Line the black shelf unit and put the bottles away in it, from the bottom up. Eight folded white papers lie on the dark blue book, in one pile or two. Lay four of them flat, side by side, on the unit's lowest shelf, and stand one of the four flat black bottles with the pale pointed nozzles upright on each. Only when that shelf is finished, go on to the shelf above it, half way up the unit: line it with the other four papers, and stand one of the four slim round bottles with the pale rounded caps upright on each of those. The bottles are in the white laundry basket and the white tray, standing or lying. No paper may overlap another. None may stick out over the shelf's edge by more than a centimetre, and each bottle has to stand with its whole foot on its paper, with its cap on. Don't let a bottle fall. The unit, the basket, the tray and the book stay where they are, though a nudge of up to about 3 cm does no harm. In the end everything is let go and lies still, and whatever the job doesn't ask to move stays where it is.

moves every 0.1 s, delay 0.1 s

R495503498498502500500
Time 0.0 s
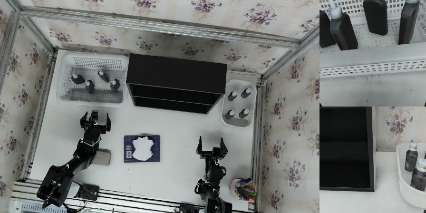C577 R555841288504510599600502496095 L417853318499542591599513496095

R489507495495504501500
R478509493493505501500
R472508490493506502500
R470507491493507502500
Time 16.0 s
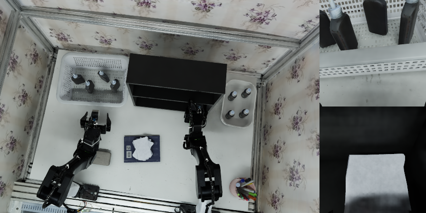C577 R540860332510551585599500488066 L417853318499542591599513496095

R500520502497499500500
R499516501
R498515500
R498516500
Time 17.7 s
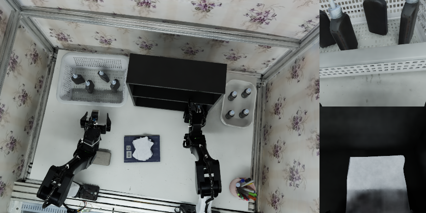C577 R540866332510553584599500489074 L417853318499542591599513496095

R500502499
R500502499
R500502499
R500502499
R501502499
R501502499
R500497500
R499492500501500500500
R500484501503500500500
R500476502505500500500
R498478488501500500500
R495481474498500499500
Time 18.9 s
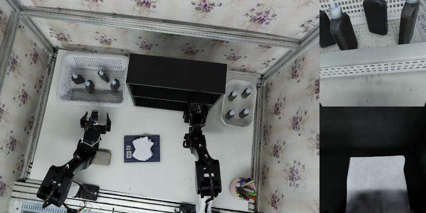C577 R540866332510553584599500489074 L417853318499542591599513496095

R494477466
R491475466499499499500
R483477468501498500500
R479480468502497500500
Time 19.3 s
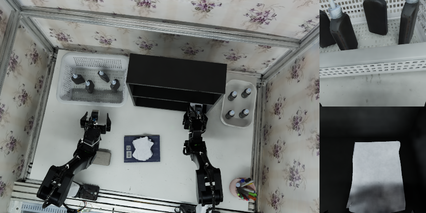C577 R539862322508555583600500491074 L417853318499542591599513496095

R474484469501497500500
R472485471501497500500
R471483474502498500500
R472485472501498501500
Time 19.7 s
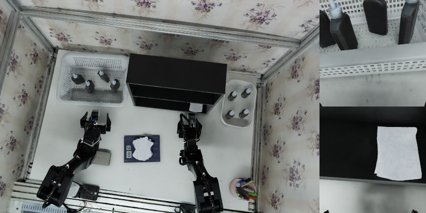C577 R530860312503556583600499498074 L417853318499542591599513496095

R472487472501499501500
R473489472500499501500
R473489473500500500500
R473489473500500500500
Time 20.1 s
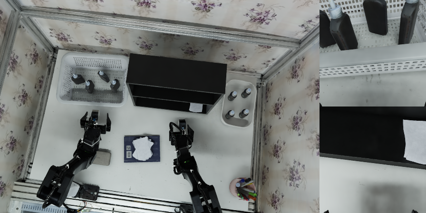C577 R519859304497556583600499505074 L417853318499542591599513496095

R474489473501500500500
R475489472501500501500
R476490473501500501504
R476489473501500501500
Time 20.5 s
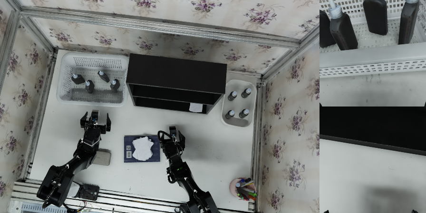C577 R507857295492556583599499511075 L417853318499542591599513496095

R475489474501500500500
R476490473501500500500
R476491473501500500500
R478491474501500500500
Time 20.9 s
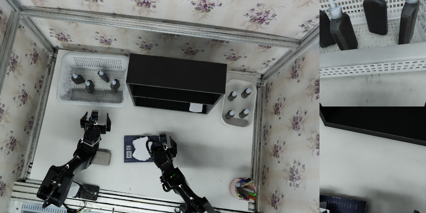C577 R496855287486555582598499517077 L417853318499542591599513496095

R477491475501500501500
R476489476501500501500
R473489478502499501505
R473487482503500502505
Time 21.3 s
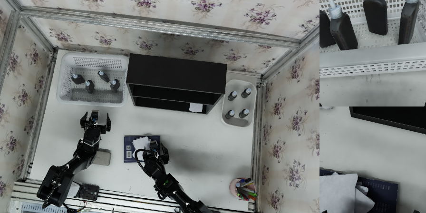C577 R486856278481556581597499524078 L417853318499542591599513496095

R479486490503501503500
R484489492502501502500
R488494493
R489497492501501499500
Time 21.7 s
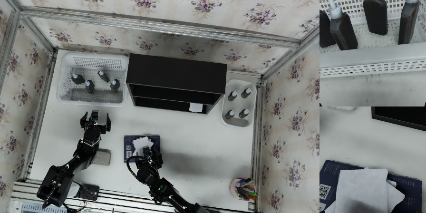C577 R478854273476554581596501528082 L417853318499542591599513496095

R490497493
R493496495501501500500
R496497498
R499499500
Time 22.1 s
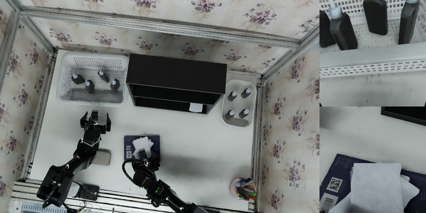C577 R474855270474554580595500531082 L417853318499542591599513496095

R500501501502503500500
R499502501502503501500
R499500500502503501500
R501498500502503501500
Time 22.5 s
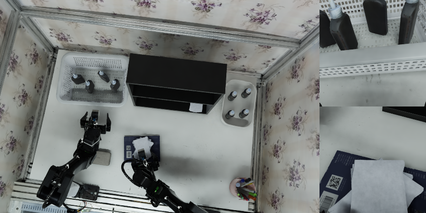C577 R473857270474555579595499531082 L417853318499542591599513496095

R502496500502503501500
R502496501502503501500
R503496500502503501500
R503497500502503500500
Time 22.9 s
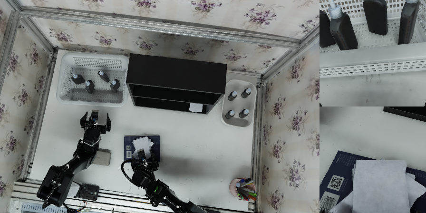C577 R473857270474554580595500531082 L417853318499542591599513496095

R503497500
R502498500
R502499500
hold
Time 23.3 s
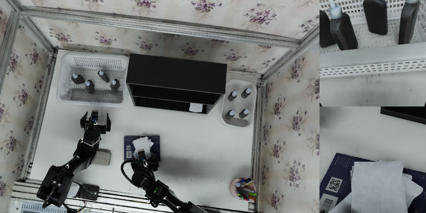C577 R473856270476553581596499529082 L417853318499542591599513496095

hold
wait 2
R500502501
R500504502500500501500
R500507502
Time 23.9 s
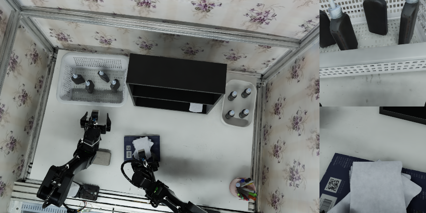C577 R474856270476553581596499529082 L417853318499542591599513496095

R500510503
R499512503499501500500
R499510503
R499508503
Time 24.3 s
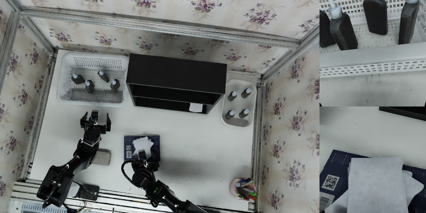C577 R474859270476553581596499529082 L417853318499542591599513496095

R499506503
R499505503
R500504503
R500503503
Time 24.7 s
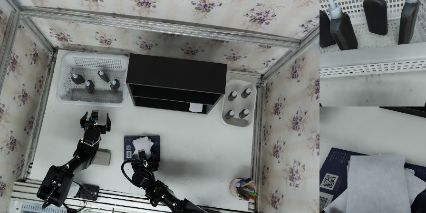C577 R474861270476553581596499528082 L417853318499542591599513496095

R500503502
R501503502
R501503502
R501503502
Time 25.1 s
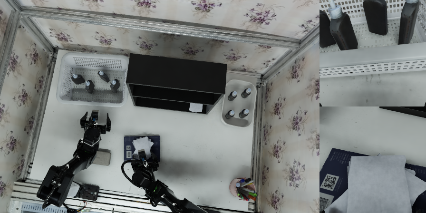C577 R473861270476553581596500528082 L417853318499542591599513496095

R500502501
hold
hold
hold
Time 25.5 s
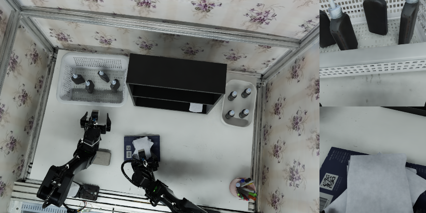C577 R473861270476553581596500528082 L417853318499542591599513496095

R500500500500500500495
R500500500500500500495
R500500500500500500495
R500500500500500500495
R500500500500500500495
